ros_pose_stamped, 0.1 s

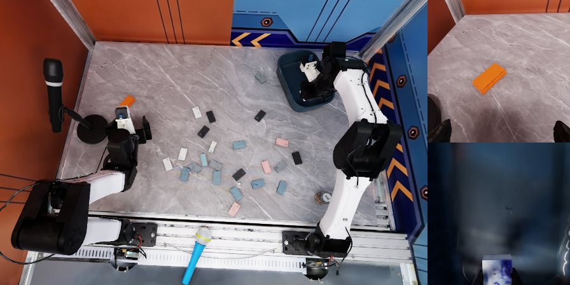R 523 -303 50, 24 8 -97, 32 -95 0, 24. L 374 331 74, 89 24 -39, 21 -97 -12, 94. Camera 67 18 818, 31 2 -95, 5 -100 0
right_pose: {position: {x: 0.5231, y: -0.3032, z: 0.0499}, orientation: {x: -0.979, y: -0.158, z: -0.124, w: 0.021}}
right_gripper: {position: 0.0235}
left_pose: {position: {x: 0.3742, y: 0.3310, z: 0.0741}, orientation: {x: -0.833, y: -0.053, z: -0.540, w: 0.108}}
left_gripper: {position: 0.0936}

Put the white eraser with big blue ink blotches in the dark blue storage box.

right_pose: {position: {x: 0.5297, y: -0.3014, z: 0.0255}, orientation: {x: -0.979, y: -0.159, z: -0.127, w: 0.019}}
right_gripper: {position: 0.0125}
left_pose: {position: {x: 0.3742, y: 0.3310, z: 0.0742}, orientation: {x: -0.833, y: -0.053, z: -0.540, w: 0.108}}
